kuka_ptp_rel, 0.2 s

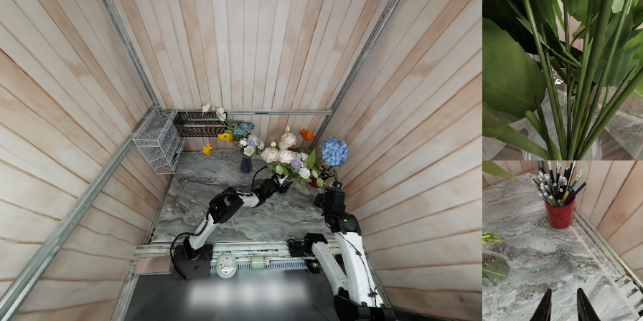R joints -5 34 43 -52 21 18, 198 -383 212, 65 -41 -64, -54 -84 -1, 23. L joints -57 133 83 49 1 0, 350 -237 166, 53 -85 -1, -85 -53 0, 67. Camera -110 63 897, 64 -2 -77, -3 -100 1

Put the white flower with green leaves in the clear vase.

R: GRIP(24.2)
L: PTP_REL {A1 -0.03, A2 0.00, A3 -0.02, A4 0.70, A5 -0.03, A6 0.02}
L: GRIP(93.8)
